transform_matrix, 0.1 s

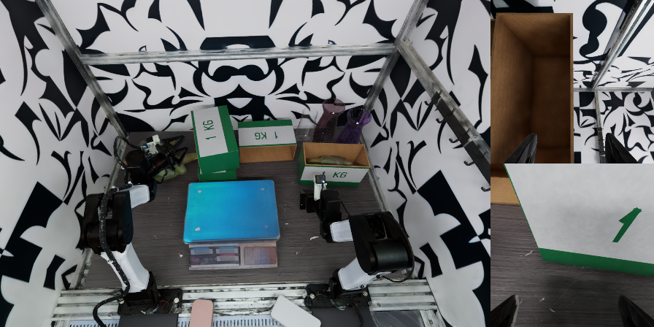R 364 -286 52, 85 1 -52, 5 -100 6, 91. L 491 213 221, 73 -69 0, 0 0 100, 61. Camera -117 -9 959, 57 -1 -82, -3 -100 -1
right matrix: 0.522 0.049 0.852 0.364 0.075 -0.997 0.012 -0.286 0.850 0.058 -0.524 0.052; gripper: 0.091
left matrix: 0.688 -0.005 0.725 0.491 0.725 -0.004 -0.688 0.213 0.006 1.000 0.001 0.221; gripper: 0.061

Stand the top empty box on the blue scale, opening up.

left matrix: 0.684 0.001 0.729 0.493 0.729 -0.004 -0.684 0.212 0.002 1.000 -0.003 0.219; gripper: 0.060
